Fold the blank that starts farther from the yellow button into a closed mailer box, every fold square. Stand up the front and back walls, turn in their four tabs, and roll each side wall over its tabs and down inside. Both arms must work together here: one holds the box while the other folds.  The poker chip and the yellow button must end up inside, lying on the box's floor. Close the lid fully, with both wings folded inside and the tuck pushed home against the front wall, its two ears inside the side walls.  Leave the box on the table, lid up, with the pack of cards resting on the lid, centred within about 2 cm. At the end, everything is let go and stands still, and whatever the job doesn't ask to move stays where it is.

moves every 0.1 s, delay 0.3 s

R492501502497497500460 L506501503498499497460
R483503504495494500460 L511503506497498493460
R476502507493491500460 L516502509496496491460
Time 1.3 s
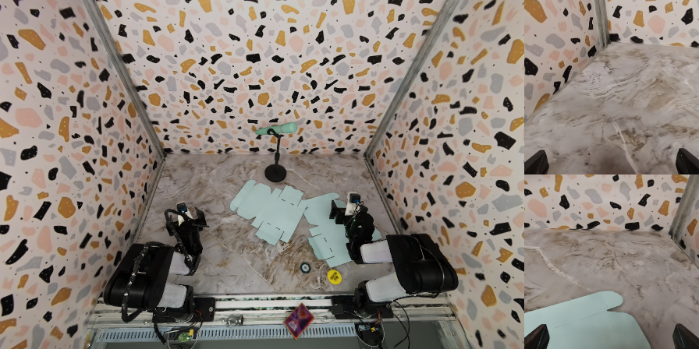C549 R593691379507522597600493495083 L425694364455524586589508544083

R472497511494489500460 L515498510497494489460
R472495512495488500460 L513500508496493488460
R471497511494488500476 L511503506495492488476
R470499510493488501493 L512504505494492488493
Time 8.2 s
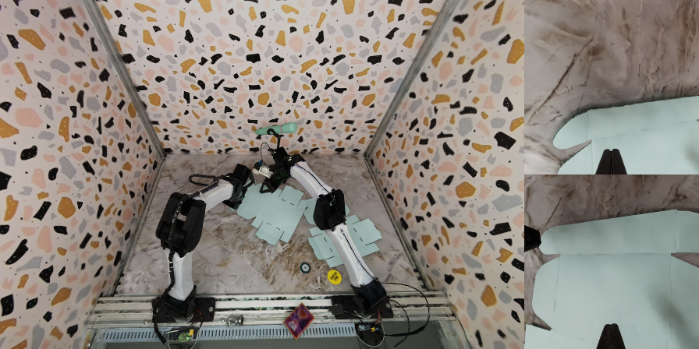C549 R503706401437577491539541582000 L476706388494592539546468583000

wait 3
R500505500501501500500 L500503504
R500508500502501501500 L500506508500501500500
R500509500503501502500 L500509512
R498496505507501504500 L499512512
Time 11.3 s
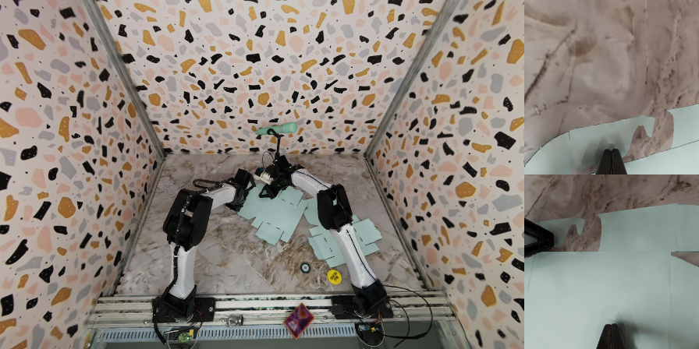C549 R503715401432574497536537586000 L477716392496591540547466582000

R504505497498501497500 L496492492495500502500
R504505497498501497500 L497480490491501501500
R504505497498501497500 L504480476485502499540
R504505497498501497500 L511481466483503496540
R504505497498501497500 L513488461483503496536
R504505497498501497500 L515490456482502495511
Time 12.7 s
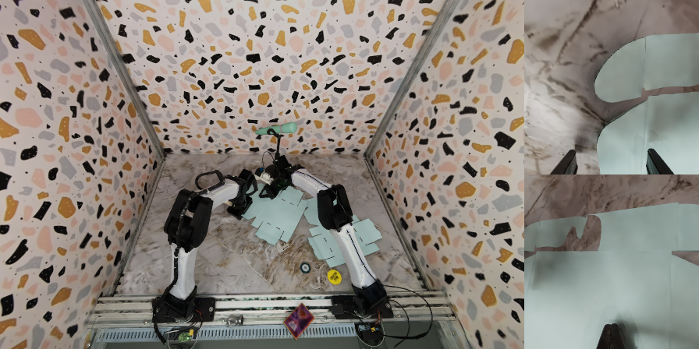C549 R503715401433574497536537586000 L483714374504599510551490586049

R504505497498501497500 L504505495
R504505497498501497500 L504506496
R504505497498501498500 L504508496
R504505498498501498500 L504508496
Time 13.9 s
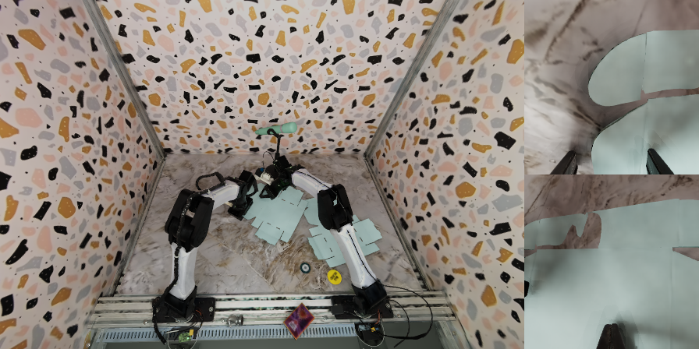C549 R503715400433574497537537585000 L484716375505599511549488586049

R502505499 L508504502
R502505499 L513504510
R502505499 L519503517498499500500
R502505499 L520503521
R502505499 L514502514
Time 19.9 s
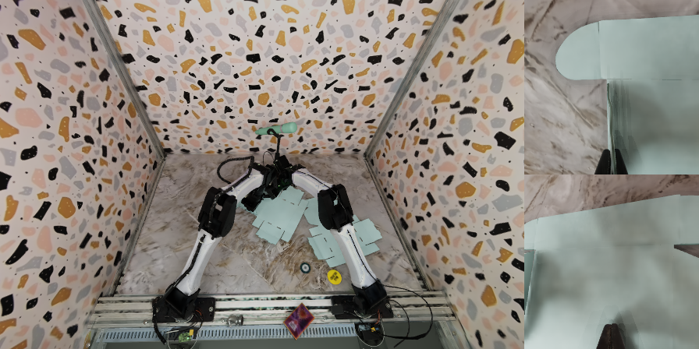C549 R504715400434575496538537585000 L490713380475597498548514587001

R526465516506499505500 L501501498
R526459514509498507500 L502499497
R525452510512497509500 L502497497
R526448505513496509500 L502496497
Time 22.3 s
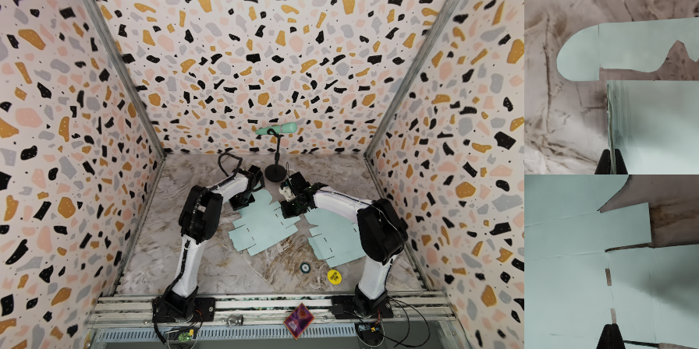C549 R529705368469593520591523535026 L477714383477596513590516541001

R484476484513480500506 L510494500499527495500
R484478481513478499500 L514494500499527495500
R484479481512477499500 L520494501499528494500
R484480480512476499500 L525494502499528493500
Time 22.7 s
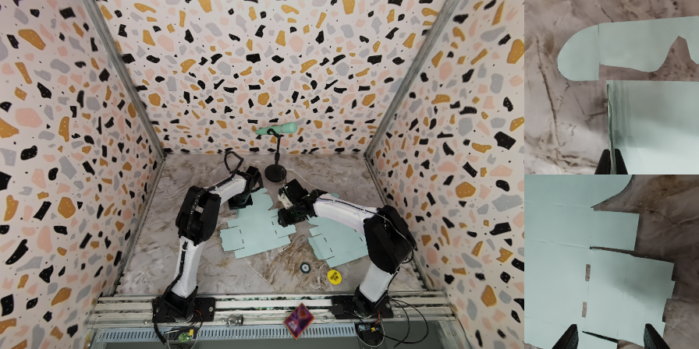C549 R529704359473594519588516545049 L476713383477596516595519524001

R484481480512476499500 L524497500499522492500
R484482480511476499500 L519500498499516493500
R483483479511477499500 L516500496499511493500
R483484479510477499500 L516499495499509493500
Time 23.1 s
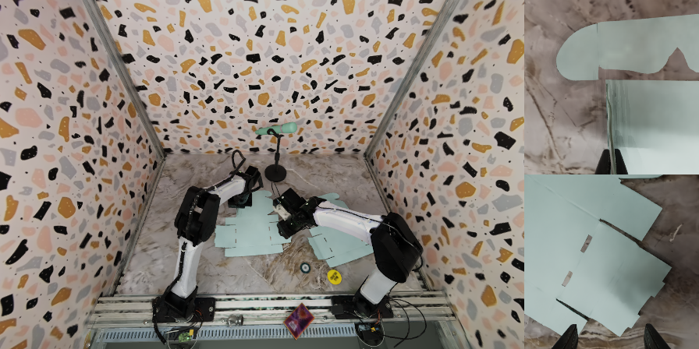C549 R529704348479596516577506564049 L478714385480596520598519504001

R476488484509477500500 L516499495498507493500
R469491491508477501500 L515499494498507493500
R464494496507476501500 L515499494498507493530
R459496498505476501500 L515499494498507493530
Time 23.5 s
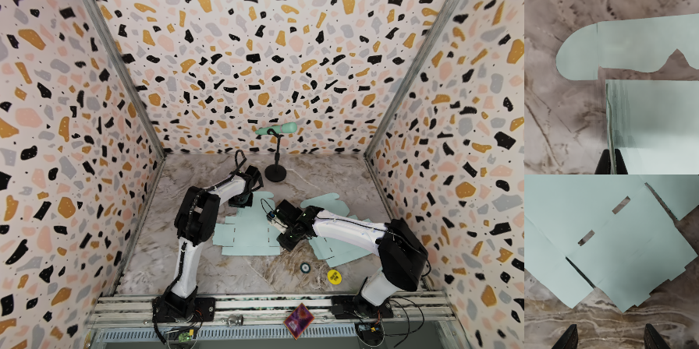C549 R529705337486598515560497580049 L478714385481596520598519501001

R455496499505476502500 L514487494498505491520
R454495499505476502500 L510472494499503491500
R455495497504476502500 L506459496500501491500
R455496497504476502500 L503446498501500491500
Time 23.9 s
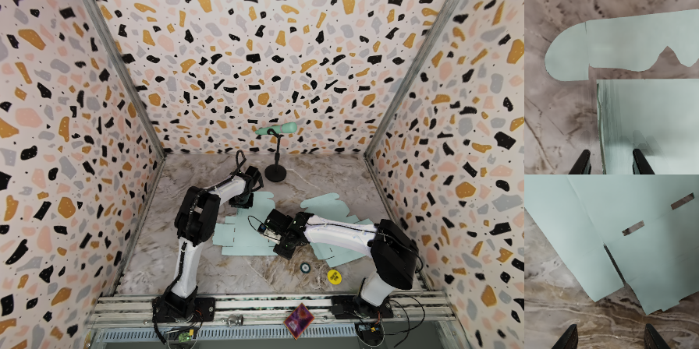C549 R524708332492599512540492591049 L480715384485597519599516497029

R456497496503476502500 L505444491500500484500
R456499495503476502500 L503449481498499478500
R463496498503482504500 L508467469494500475500
R470492502503488506500 L515485461491501474500
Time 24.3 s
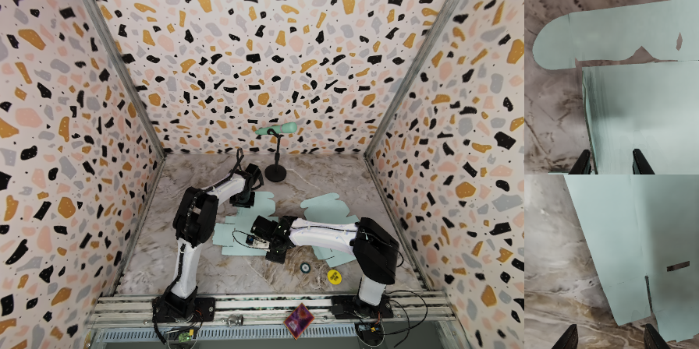C549 R516711328499599510515490598049 L483705383496598518600505496029

R476489506503494509500 L525497459490503474500
R475488508503496510500 L530500461491503472500
R475488508502497510500 L532496466493502471500
R475488508502498510500 L534491469494501469500
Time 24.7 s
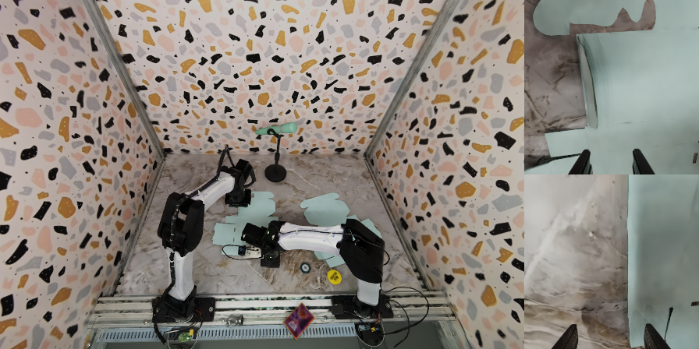C549 R514713325502599510503490599049 L485703373513599509599487496029

R477490507502498510500 L532493477496501472500
R483495505501499508500 L529498482496501475500
R490498502500500505500 L526503486497502478470
R494498500499500503500 L525505488497502479470
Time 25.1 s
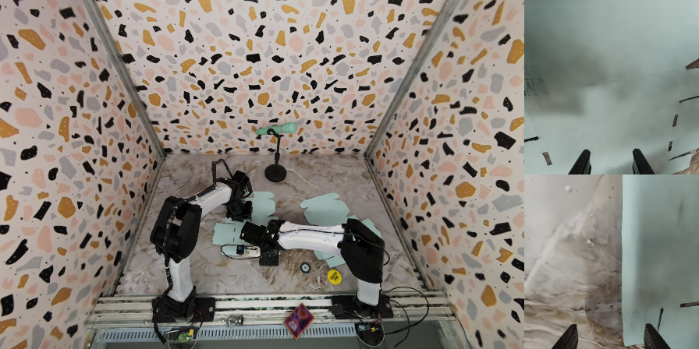C549 R510710327496599512502488599049 L492708359538593497593462497029

R497498500 L520499493499501483489
R498499500 L515500498500500488500
L511503502500500491500
L508507502500500494500
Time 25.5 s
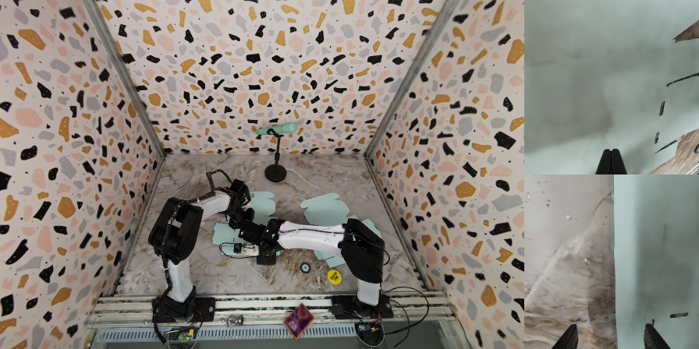C549 R508710327493599512502488599049 L497712355549587493587450497000

L506510500499500495500
L503509497498499496500
L501507496498499496500
L500505496498499496500
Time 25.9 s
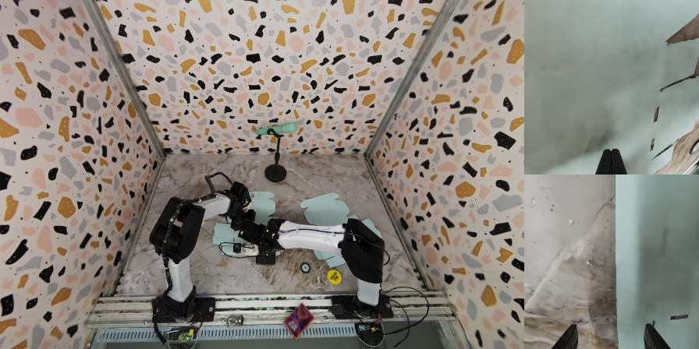C549 R507710327493599512502488599049 L498715356553585495585447496000

L498508494498499497500
L496510493
L494512493
L493512493
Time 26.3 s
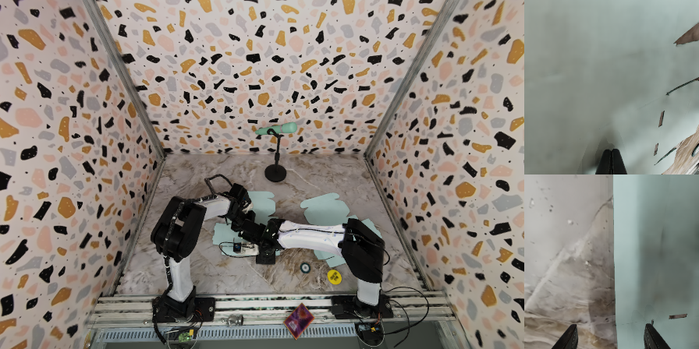C549 R507710327493599512502488599049 L499716356556583495583444497000

L493512493498500502500
L494512493498500503500
L494512493498500504500
L494512493498500504500
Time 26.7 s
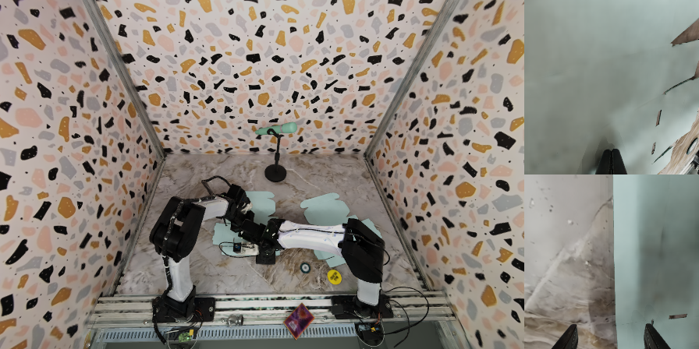C549 R507710327493599512502488599049 L499716356559581496581441497000

L494512493498500504500
L494512493498500504500
L494512493498500504500
L494511493498500504500
R497500507500498500500 L494511493498500504500
R493500513500497500500 L494511493498500503500
R493500512 L494511493498500503500
R497507507 L494511493498500504500
R500512500 L494512493498500504500
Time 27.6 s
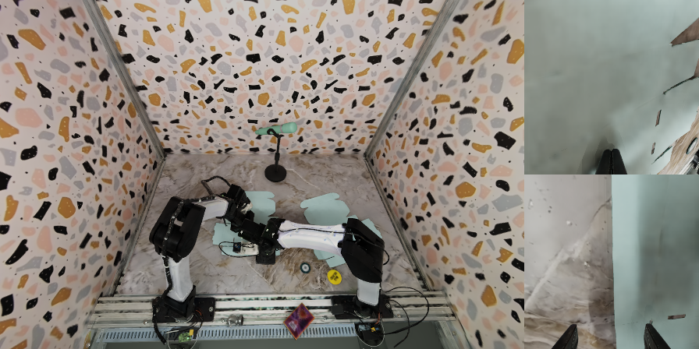C549 R506710330492599512501488599049 L499716356559581496581441497000

R501515499 L494512493498500504500
R501516499 L494512493497500504500
R502516499 L494512493497500504500
R503515499 L494511493498500504500
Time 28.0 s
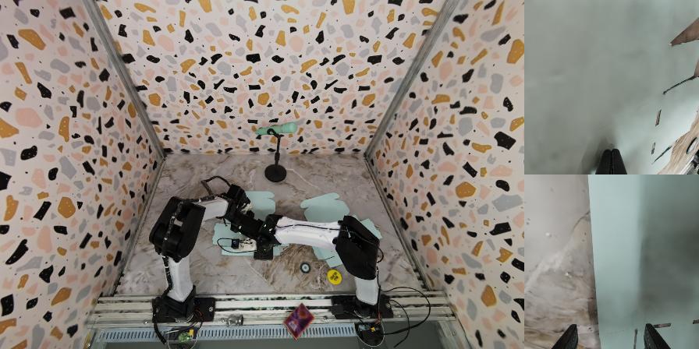C549 R505711332492599512500488599049 L499716356559581496581441497000

R503515499 L494512493498500504500
R503516499 L494512493497500504500
R503515498 L494511493497500504500
R503512498 L494511493497500504500
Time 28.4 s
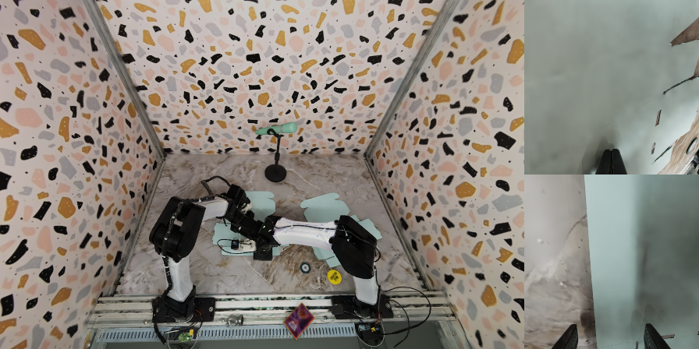C549 R505714332492599513500487599049 L499716356559581496581441497000

R503509497 L494512493498500504500
R503507497 L494512493498500504500
R504507497 L494512493497500504500
R504507497 L494511493497500504500
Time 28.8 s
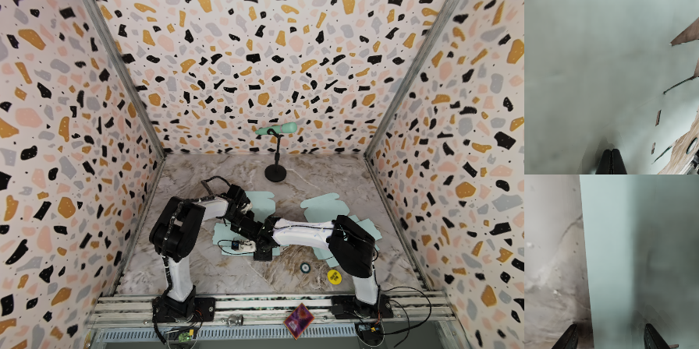C549 R504716332492599513500487599049 L499716356559581496581441497000

R504506497 L494511493497500504500
R504506497 L494512493498500504500
R504506498 L494512493498500504500
R503506498 L494512493497500504500
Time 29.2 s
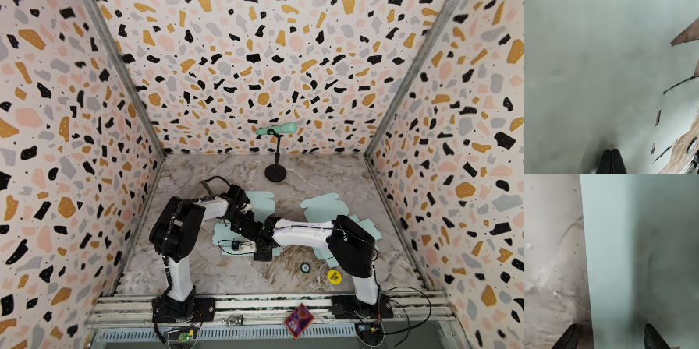C549 R505716332491599512500488599049 L499716356559581496581441497000

R503506498 L494512493497500504500
R504505506 L494512493497500504500
R504505514 L494512493498500504500
R504504522 L494512493498500504500
R503504528 L494512493497500504500
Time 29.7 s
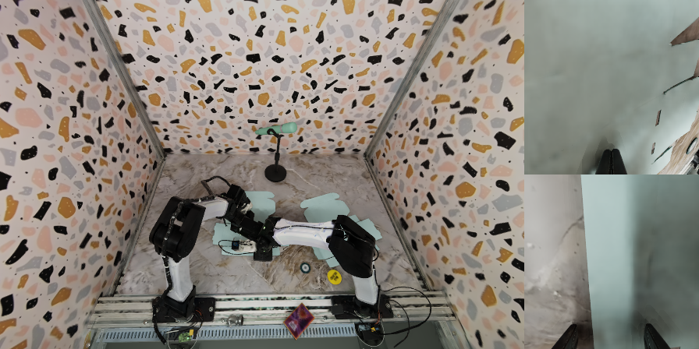C549 R505716332491599511499489599049 L499716356559581496581441497000

R502503523502500497500 L494512493497500504500
R502502518504500497500 L494512492497500504500
R502498519506500497500 L494512492497500504500
R502494519506501498500 L493512492497500504500
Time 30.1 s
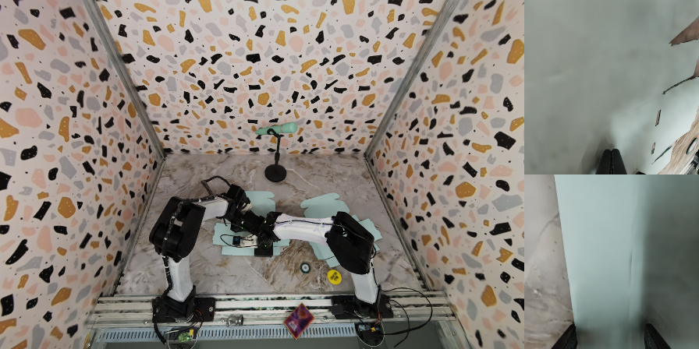C549 R505716335490599506499494600049 L499716356559581496581441497000

R502489519506501498500 L493512492497500504500
R502484520506502498500 L493512492497500504500
R501477522508502501500 L493512491497500504500
R500472525511501503500 L493512490496500504500
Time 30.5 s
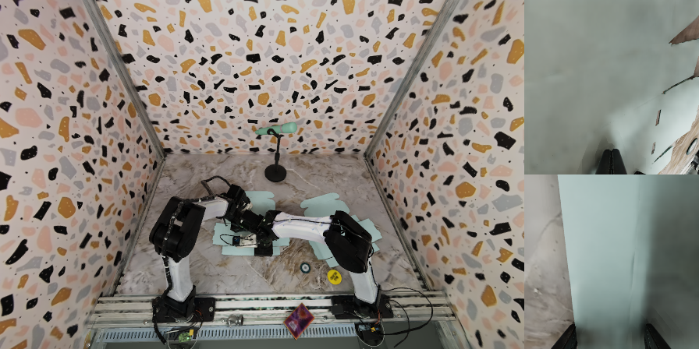C549 R505716336492599505498494600049 L499716356559581497580441496000

R499473527518501506500 L493512490496500504500
R499471529525501508500 L493511490496500504500
R499474528528501511490 L493511489496500504500
R496478526528500513490 L493511489495500504500
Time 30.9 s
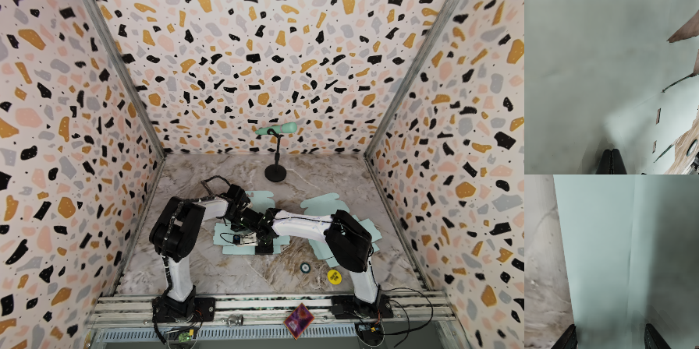C549 R506715337492599506497494600049 L499716357559580497580440496000

R494481527521500511494 L493512488495500504500
R493481530515502509500 L493511488495500504500
R491483523506502508493 L492511488494500505500
R492486516502503508493 L493511488494500505500
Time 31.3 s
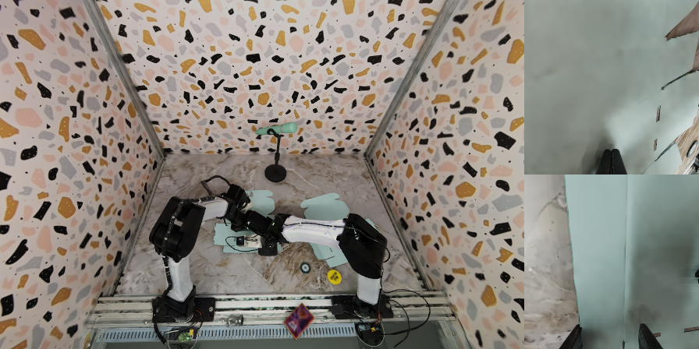C549 R508713337483597519495480598041 L499716357560580498580440496000

R492488508499502507500 L493511488494500505500
R491492500496500507495 L493511488494500504500
R490494498493500507495 L493511488494500504500
R491497498491500507500 L493511488494500505500
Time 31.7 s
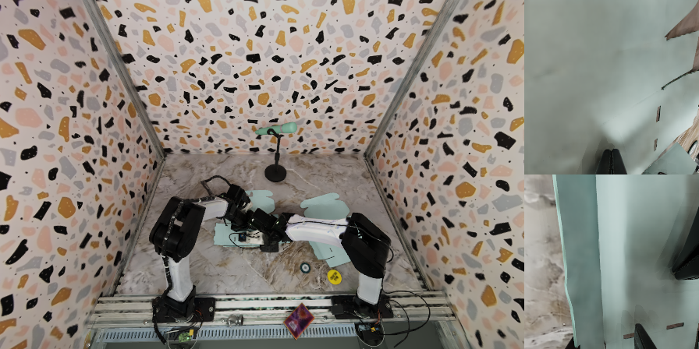C549 R508713342480596521498478598034 L499716357560580498580440495000

R492499498490500507500 L492511488494500505500
R492498498493499506500 L492511488494500504500
R491497497489499506500 L493511488494500504500
R491496496485499507500 L493511488494500505500
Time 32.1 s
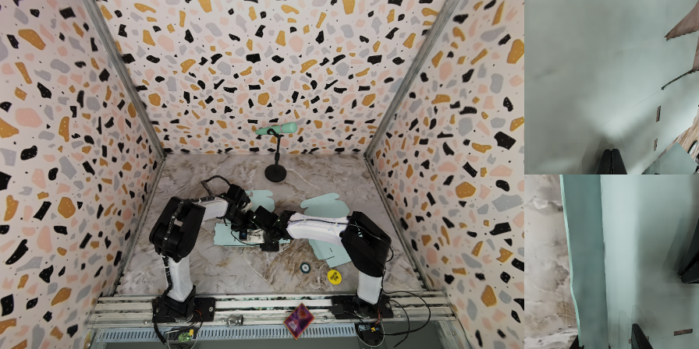C549 R508714341477596513499487599030 L499716357560580498580440495000

R492496498481499506492 L492511488494500505500
R493495498480499504492 L492511488494500505500
R494493497485499503473 L493511488494500504500
R495492494491499502477 L493511488495500504500
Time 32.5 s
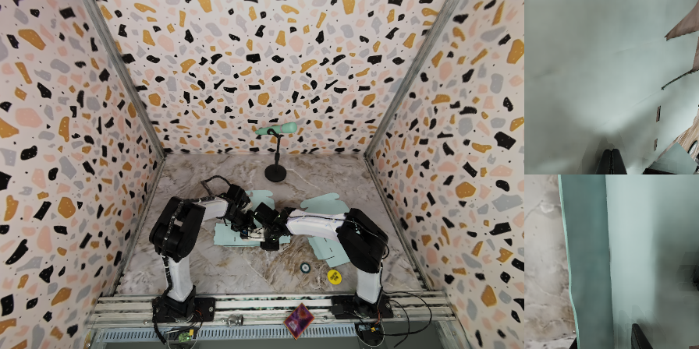C549 R507715340473596500501500600026 L499716357560580498580440495000

R496492493495498502493 L493511488494500504500
R497492496497500501500 L492512488494500505500
R497492496497500501500 L492511489495500505500
R497492496497500501500 L493511489495500505500
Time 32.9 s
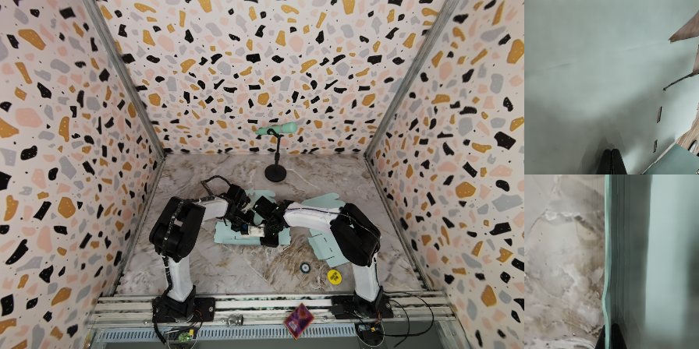C549 R506715341471595491500510600001 L499716357560580498580440495000

R497492497 L493511489495500505500
R496492497 L493511489495500504500
R496493497 L493511490495500505500
R496494498 L493511490495500505500
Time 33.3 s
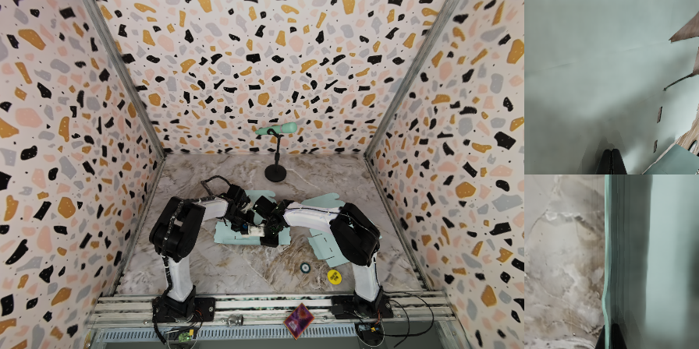C549 R506715341471595489500511599001 L499716357560580498580440495000

R497495499 L493512490496500505500
R498496499 L493512490496500505500
R498496500 L492512490496500505500
R498496500 L492512489495500505500
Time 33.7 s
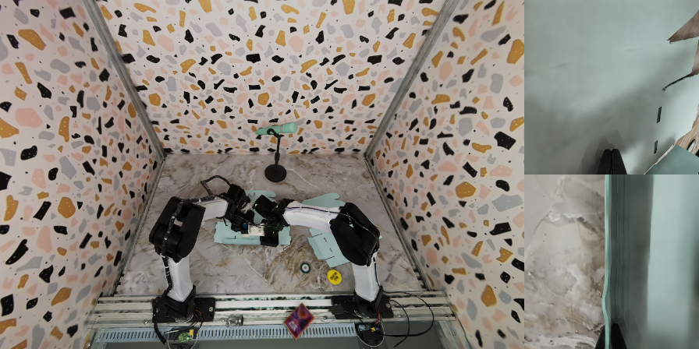C549 R506715340471595488500512599001 L499715357560580498580439496000

R498497500500500502525 L492512489495500505500
R498497500501500501525 L492512490495500505500
R499498500501500501517 L493511491496500505500
R501500503 L494511491496500504500
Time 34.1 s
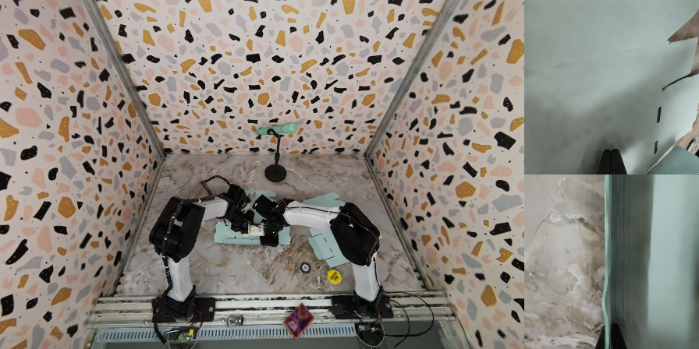C549 R506714340471595486500514599016 L499716357560580498580440496000

R501502504 L494511490496500504500
R502504503 L494511490496500504500
R504492504504503499500 L493511490495500504500
R506480504506505500500 L493511489495500505500
